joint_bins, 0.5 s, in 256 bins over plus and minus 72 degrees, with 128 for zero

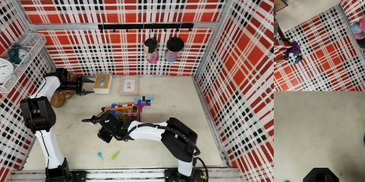R joints 63 105 67 -8 -7 0, 206 136 112, 22 67 -71, 92 -38 -8, 12. L joints 8 122 107 -67 73 -70, 451 202 222, 16 -94 -29, 89 1 45, 58. Camera -133 -64 879, 64 0 -77, -1 -100 -1

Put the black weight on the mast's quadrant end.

123 121 123 130 127 126 0 128 128 128 128 128 128 159
